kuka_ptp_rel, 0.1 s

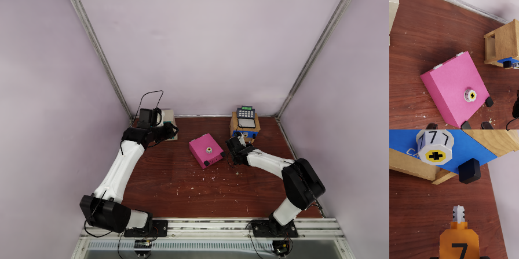R joints 32 96 58 -23 56 5, 382 -246 115, 64 -59 -50, -13 -72 68, 29. L joints -12 80 85 -47 19 -30, 368 174 289, 61 -46 -65, -4 -83 55, 35. Camera -112 59 873, 64 1 -77, 0 -100 -2

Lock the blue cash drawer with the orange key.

R: PTP_REL {A1 -0.54, A2 1.09, A3 0.76, A4 1.12, A5 -0.81, A6 -0.86}
R: GRIP(0.0)
L: GRIP(35.8)
